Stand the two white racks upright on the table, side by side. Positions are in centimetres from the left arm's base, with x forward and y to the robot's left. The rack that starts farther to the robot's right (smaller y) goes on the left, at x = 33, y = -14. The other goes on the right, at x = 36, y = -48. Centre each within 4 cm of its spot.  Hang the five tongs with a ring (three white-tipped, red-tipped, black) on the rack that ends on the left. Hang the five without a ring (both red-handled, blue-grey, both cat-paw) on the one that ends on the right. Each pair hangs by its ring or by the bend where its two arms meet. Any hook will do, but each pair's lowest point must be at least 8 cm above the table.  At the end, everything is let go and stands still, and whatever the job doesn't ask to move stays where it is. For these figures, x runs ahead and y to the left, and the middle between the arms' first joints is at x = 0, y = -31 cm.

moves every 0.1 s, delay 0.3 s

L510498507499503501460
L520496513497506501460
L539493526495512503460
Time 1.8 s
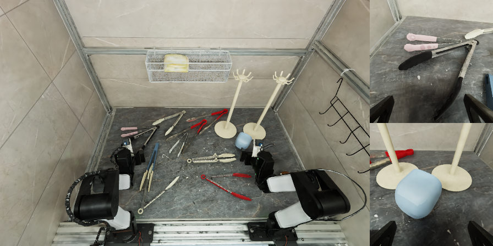C550 R591703375508538592600495493095 L430707374484548586598500518095

L551491535493516504470
L562495538489519506479
L567500536486519508494
L570505533484519509500
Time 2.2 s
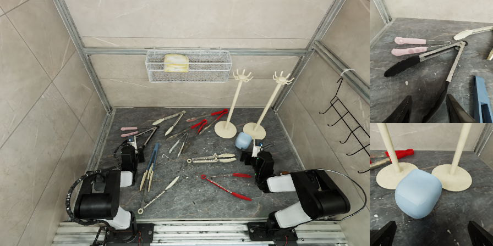C550 R591703375508538592600495493095 L436705377489548587599500512046

L571508530483519510500
L570510527483519511500
L570510525484518511500
L572509523486518511500
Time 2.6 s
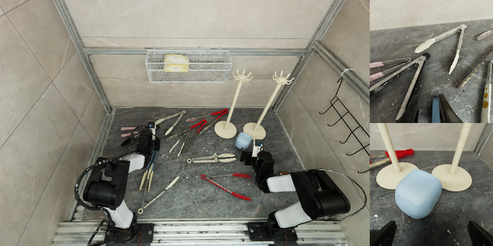C550 R591703375508538592600495493095 L462700394508555583599505487026

L573510521487518511500
L574511519488518511500
L574511517489518511500
L574514514491519511500
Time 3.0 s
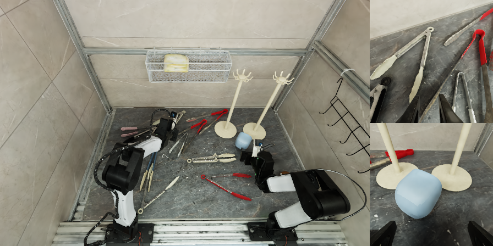C550 R591703375508538592600495493095 L488699406520564574594510466026

L574516512492519511500
L566520507494517511500
L558523504495516510500
L539523497495512509500
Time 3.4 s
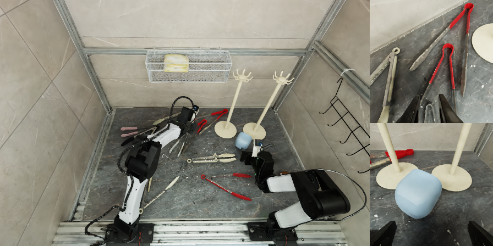C550 R591703375508538592600495493095 L514698416528569567585515449026

L525520497496509507500
L510516495496506505500
L503511496497504504500
L501508496498503503500
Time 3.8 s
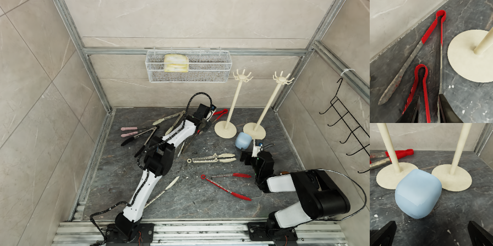C550 R591703375508538592600495493095 L533702420532572562575520437026

L502506498498502502500
L503505499
L503505499
L502507498
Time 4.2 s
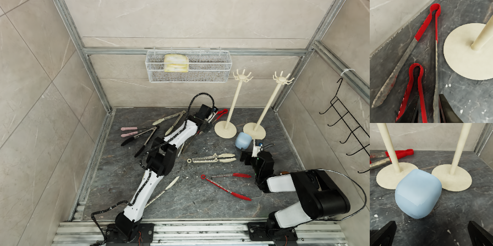C550 R591703375508538592600495493095 L534704419532574559573521435026

L501506497
L501504498
hold
L502499500
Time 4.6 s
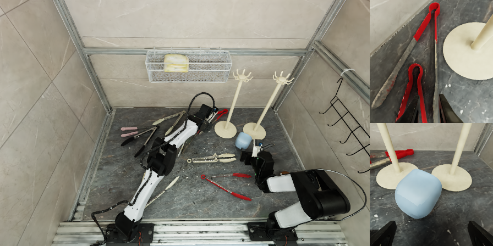C550 R591703375508538592600495493095 L535705419532575558572521434026

L502499500
hold
hold
hold
hold
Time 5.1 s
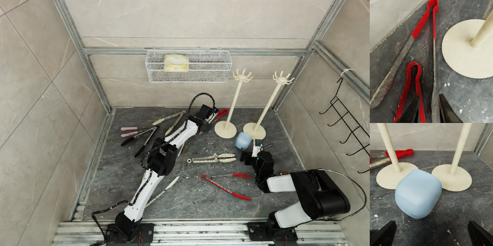C550 R591703375508538592600495493095 L535706419532576558572521433026

hold
L500506504505502504493
L501512508509503508493
L502517510511504510500
L501522510511503512500
L498519507508502509500
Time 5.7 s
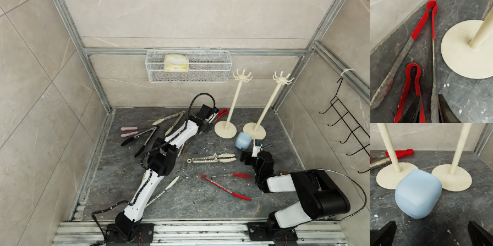C550 R591703375508538592600495493095 L535705419532575558570523433021

L496512506506500506500
L495505505504499503500
L495502505503499502500
L495504503502499502500
